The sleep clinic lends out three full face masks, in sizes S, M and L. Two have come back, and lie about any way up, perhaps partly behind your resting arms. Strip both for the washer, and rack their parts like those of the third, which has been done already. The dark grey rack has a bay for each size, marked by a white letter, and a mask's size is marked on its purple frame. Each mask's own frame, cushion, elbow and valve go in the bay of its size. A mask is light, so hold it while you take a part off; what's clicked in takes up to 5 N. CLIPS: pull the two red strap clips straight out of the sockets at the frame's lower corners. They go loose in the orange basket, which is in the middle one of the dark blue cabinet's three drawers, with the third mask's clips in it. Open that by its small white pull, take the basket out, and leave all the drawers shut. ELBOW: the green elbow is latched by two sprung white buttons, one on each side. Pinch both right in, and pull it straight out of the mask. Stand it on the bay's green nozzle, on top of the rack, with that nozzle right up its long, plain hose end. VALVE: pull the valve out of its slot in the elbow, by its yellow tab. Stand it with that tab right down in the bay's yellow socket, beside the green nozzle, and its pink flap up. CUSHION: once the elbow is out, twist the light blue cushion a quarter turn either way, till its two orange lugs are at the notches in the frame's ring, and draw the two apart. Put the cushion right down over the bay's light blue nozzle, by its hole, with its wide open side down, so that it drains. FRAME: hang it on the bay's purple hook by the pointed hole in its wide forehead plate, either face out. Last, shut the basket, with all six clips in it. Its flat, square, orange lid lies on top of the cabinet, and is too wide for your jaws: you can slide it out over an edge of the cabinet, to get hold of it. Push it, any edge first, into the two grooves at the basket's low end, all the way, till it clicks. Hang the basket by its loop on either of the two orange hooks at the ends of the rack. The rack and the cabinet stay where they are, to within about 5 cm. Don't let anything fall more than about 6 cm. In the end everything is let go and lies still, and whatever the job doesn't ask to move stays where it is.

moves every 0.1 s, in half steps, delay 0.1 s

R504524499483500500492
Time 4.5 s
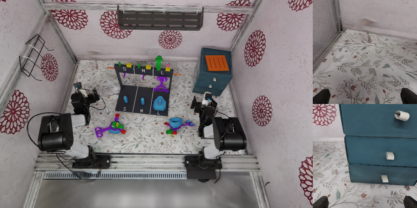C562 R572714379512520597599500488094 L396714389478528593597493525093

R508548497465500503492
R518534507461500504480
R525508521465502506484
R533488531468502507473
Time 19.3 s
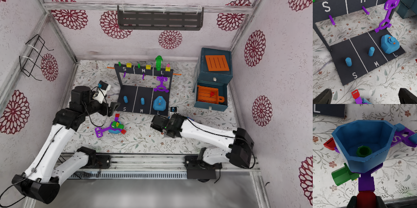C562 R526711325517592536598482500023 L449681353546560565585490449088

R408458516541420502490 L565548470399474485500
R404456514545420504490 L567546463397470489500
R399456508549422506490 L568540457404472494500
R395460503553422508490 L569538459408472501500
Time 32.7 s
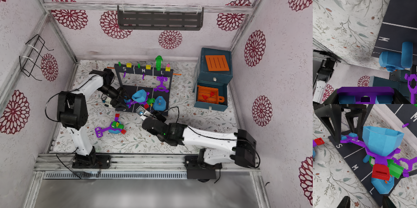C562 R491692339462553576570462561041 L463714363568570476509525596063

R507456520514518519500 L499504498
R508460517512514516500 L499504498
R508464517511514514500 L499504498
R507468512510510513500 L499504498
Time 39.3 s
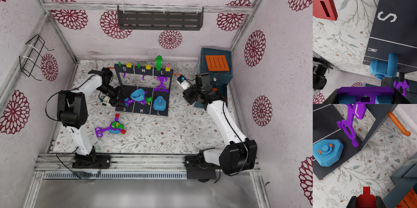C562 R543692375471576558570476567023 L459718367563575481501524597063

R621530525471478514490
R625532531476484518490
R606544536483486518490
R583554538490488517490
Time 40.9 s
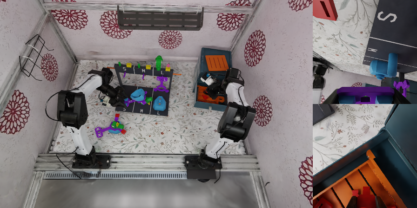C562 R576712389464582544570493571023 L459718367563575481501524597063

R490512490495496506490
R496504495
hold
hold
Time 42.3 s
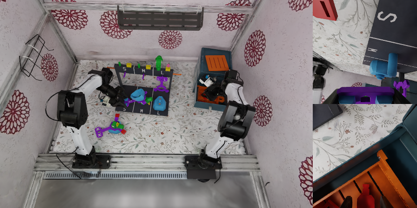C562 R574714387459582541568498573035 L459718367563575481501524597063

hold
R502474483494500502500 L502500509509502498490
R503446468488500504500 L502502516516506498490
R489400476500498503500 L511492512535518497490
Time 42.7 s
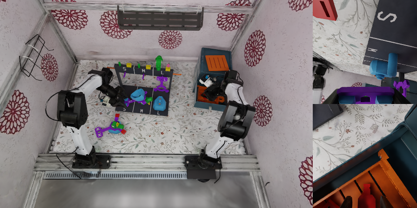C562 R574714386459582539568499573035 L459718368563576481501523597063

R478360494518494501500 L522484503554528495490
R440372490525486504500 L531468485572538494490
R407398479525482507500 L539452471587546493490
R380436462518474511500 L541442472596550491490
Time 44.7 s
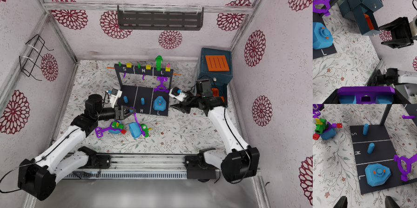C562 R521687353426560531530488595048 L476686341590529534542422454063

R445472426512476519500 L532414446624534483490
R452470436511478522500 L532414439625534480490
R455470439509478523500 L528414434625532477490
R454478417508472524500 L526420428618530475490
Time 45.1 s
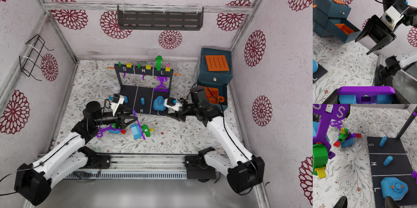C562 R513686341418553523518486597048 L480679331597511524526453416063

R451482394509466526500 L524428425610528473490
R460486393508466524507 L521438435591524475490
R468486407507470520507 L516446448575518477490
R480482450505482514500 L507454470555508479490
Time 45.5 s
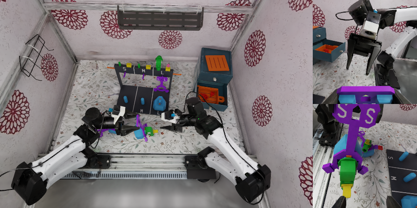C562 R507687324411545509502485599052 L485674320600497508507489401063

R487484480504492509500 L502464483540502483490
R493484498503498508500 L500470493528498484490
R494486499505500506500 L499472496524496485490
R496486501504500505500 L500474497522496486490
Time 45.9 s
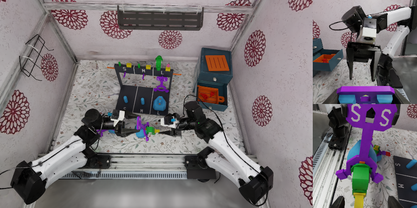C562 R506687319410542504498485599054 L485672318600494503503500400063

R497486500504500505500 L499474498520496487490
R497488500 L499474498518496487490
R497490500 L498474501514496489490
R497492500 L498478501511496492490
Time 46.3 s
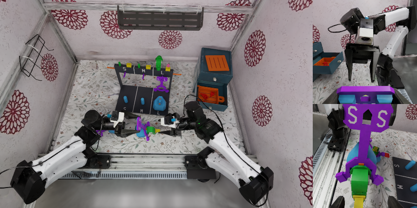C562 R505686320409541505498484599054 L486671317600492502502505400063

L497482502508496494490
L498486501506498495490
L498492501
L501498502
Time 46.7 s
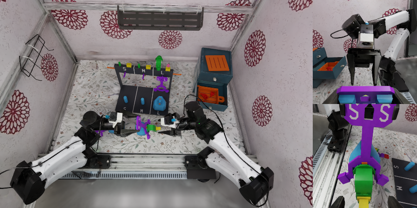C562 R505685319409540505498484599054 L485669317599488503504509401063

hold
L501504502
hold
R484498509500504503500
R472498519499510506500
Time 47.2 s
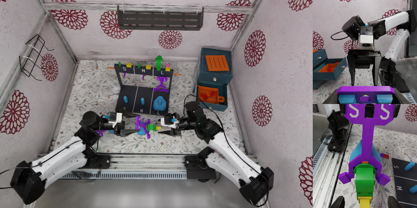C562 R505685319409540505498484599054 L485668317599487503504510401063

R459508518499512506500
R456522515495514504500
R462534509493510498500
R468538507492508496500
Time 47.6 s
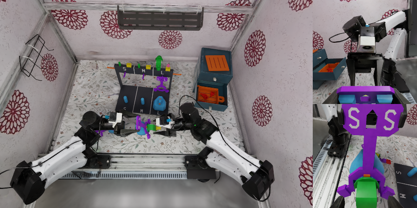C562 R499686318408538503498486599054 L485668317599487503504510401063

R480528510495510496500
R491520512499510498500
R498512514502510499500
R501510514502508499500
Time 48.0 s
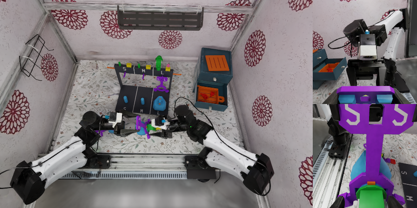C562 R495688318408539503499489599054 L485668317599487503504510401063

R503514510500506497500
R503516510500506497500
R503514508
R502510506
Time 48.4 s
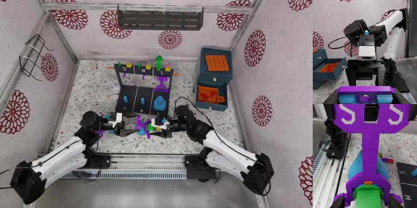C562 R495689319408539505500488599054 L485668317599488503504510401063

R501504504499502498460
R500500503500500500460
R501500502500500500464
R502500499500498500474
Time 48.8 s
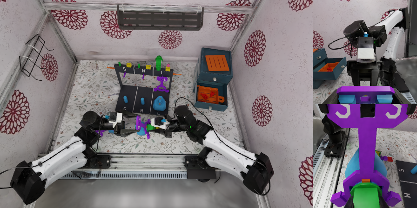C562 R495690319408540506502488599027 L485669317599488503504510401063

R500498497500498500474
R500498497500498500474
R502502493499496498490
R503506490498494497490
R513502490
R521500492
R530496490
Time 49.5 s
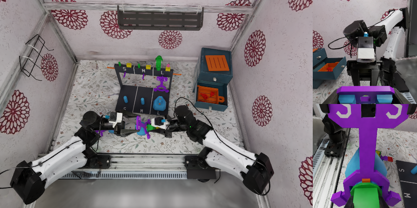C562 R495690319408540506501488599027 L485669317599488503504509401063

R532492489
R531486492500500500490
R530484497
R520486497
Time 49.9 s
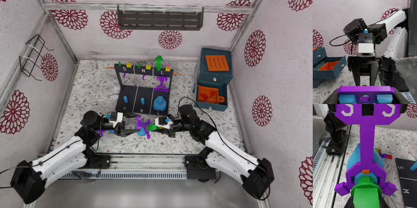C562 R500689320409540506502489599027 L485669317599489503504509400063

R511486494
R503484490502496503490
R500480493505496504490
R500478493505496504490
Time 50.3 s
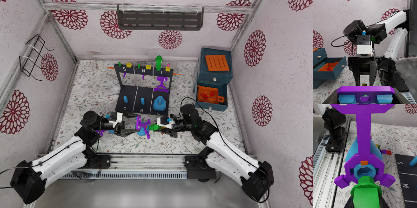C562 R502690320409542507503490599027 L485669317599488503504510401063

R499480496505496504490
R499480496504496505490
R498482497504496505490
R498488497
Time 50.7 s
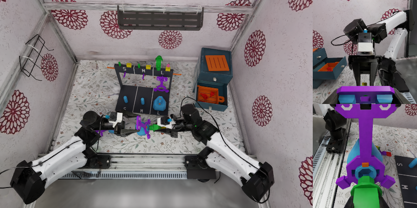C562 R502689319409541506502489599027 L485669317599488503504510401063

R500494500
hold
hold
hold
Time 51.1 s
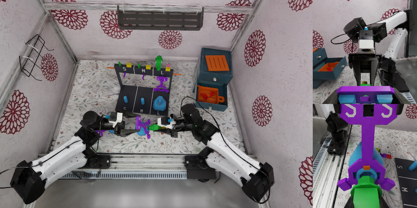C562 R502688319408540505501488599027 L485669317599488503504510401063

hold
R520490513500508497490
R536480525500514497490
R515454556503520498490
R483440575502522496490
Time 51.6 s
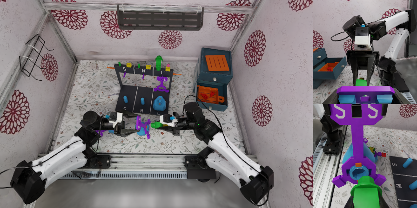C562 R505685323409539511507487599027 L485669317599488503504510401063

R453430597500524497490
R444436616499532496490
R441440626499536498490
R439432630504540502490
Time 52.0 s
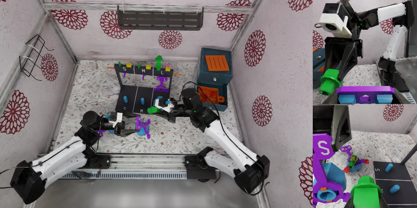C562 R498673337411540521516486598027 L485669317599488503504510401063

R435430633505542506490
R431438636504542509490
R429446640503544510490
R428446641504546512490
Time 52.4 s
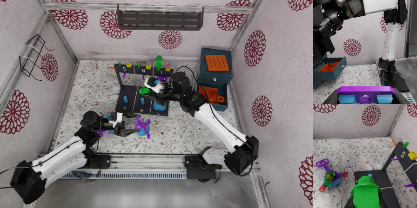C562 R487661356415538536532484593027 L485669317599488503504510401063

R423448642505548516490
R423450642505548521490
R422462640505548524490
R422470640503548525490
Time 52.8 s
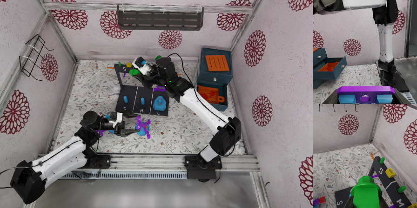C562 R474654377420532551549485586027 L485669317599488503504510401063

R425476633503550528490
R425478628504550532490
R427492616503548535490
R425504610503546535490
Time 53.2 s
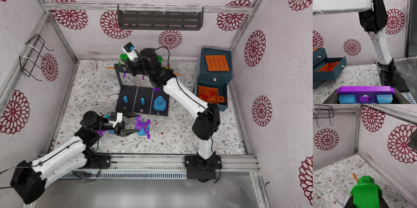C562 R461650396429523566566490575027 L485669317599488503504510401063

R433512594503540535490
R440512580505534534490
R460520557506528528490
R471520541506522525490
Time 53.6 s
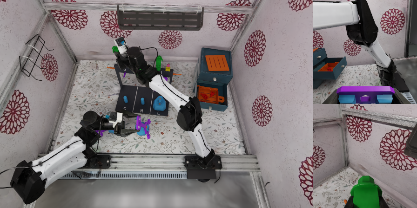C562 R449653409437514576577498564027 L485669317599488503504510401063

R486536525502516516490
R492548516500512510490
R496544511499510506490
R494542509498510504490
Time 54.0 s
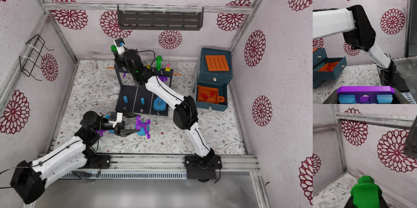C562 R447657412440510579580501560027 L485669317599488503504510401063

R496524508501510504490
R495518506501508504490
R495520506501508504490
R495522506498508504490
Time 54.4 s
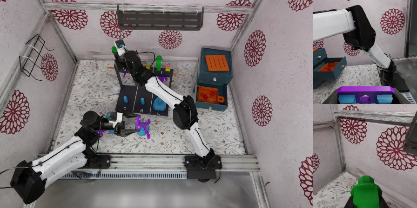C562 R448658413441509580580502559027 L485669317599488503504510401063

R494526505497506502490
R496528505
R499526506
R501516504
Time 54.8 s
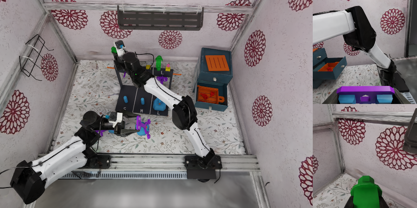C562 R447659413443509581582503557027 L485669317599488503504510401063

R501504502
R501496502
R502494499
R502494499
R500494500
R500494500
R499494498
R499494498
R499494498
R500494500
R499498498
R499504498501500502490
R500512500
R501518502
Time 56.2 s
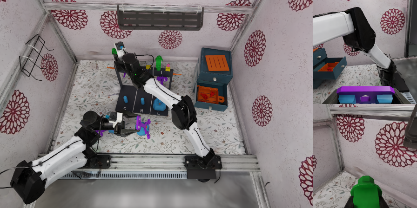C562 R447661413443510582582503557027 L485669317599488503504510401063

R501526502
R500526500
R502526499497500500490
R503532500
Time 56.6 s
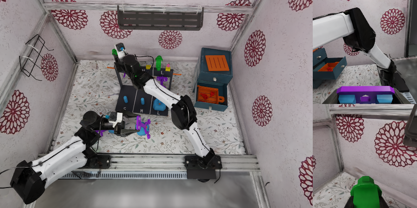C562 R447663414444508582583504556027 L485669317599488503504510401064

R502542499492500496490
R500550497491498494490
R500550497491498494490
R500550497490498493490
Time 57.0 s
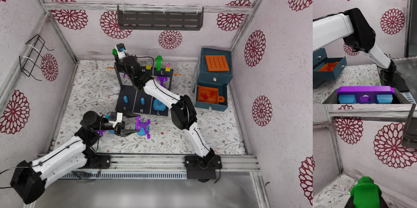C562 R447663414444506583583504556027 L485669317599488503504510401064

R498550497488498491490
R498550497488498491490
R498550497488498491490
R499550498488498491490
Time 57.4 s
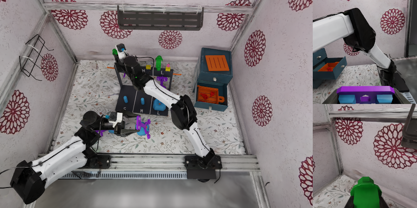C562 R447663414444505583583504556027 L485669317599488503504510401064

R498548497488498491490
R499544498490498490490
R499538498491498492490
R500508500
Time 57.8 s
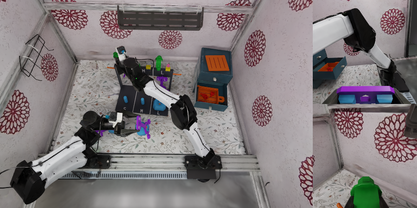C562 R447669414444510582583504556027 L485669317599488503504510401064

hold
hold
R499502498499498498524
R499502498499498498524
R499502498499500498521
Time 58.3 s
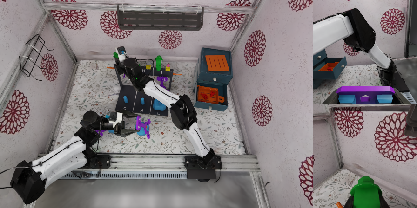C562 R447670413444512582582504556038 L485669317599488503504510401064

R500490500
R500478503506502505500
R502474506508502507500
R508466491507502510500 L499494496496502498490
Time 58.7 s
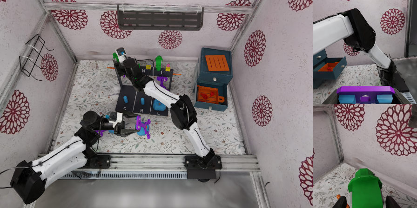C562 R447672413443516581582503557049 L485669317599488503504510401064

R515458476508500511500 L498488491492506496490
R523452448498494521500 L488482514480502493490
R531426425491488532500 L479480538467498489490
R544398418480480550507 L461482579453488487490
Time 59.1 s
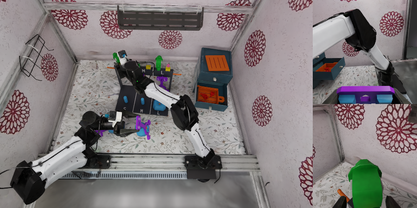C562 R449675410442516580582506557049 L484667317599486503504505400063

R548368420476474568507 L451486606440482487490
R555364429476474572500 L438490618434476482490
R566378441477476569500 L429486620435474476490
R557400455481478562507 L422484620435472469490
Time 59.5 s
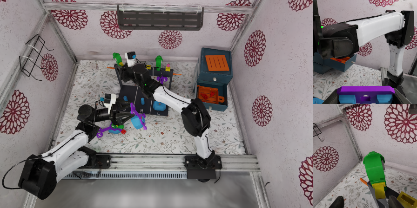C562 R456667398432514572571534561056 L476668337596485523518474405063

R540420460485478554507 L419482620437470465490
R535434457486476548500 L418482621436468458490
R543444451486474545500 L415482623435466453490
R555450454490478540500 L414486629436464448490
